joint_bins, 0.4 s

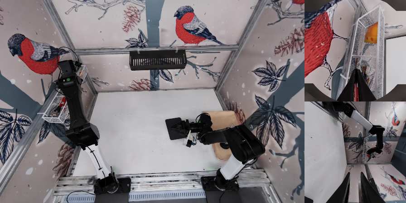R joints 17 100 31 66 -73 -91, 268 -54 179, -2 100 -1, 2 1 100, 25. L joints 22 123 145 -56 -20 40, 497 566 373, 59 62 -52, 15 -71 -68, 7. Camera -101 73 891, 64 0 -77, -2 -100 -1

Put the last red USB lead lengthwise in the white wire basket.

128 128 128 128 128 128 73 130 123 122 124 132 128 0
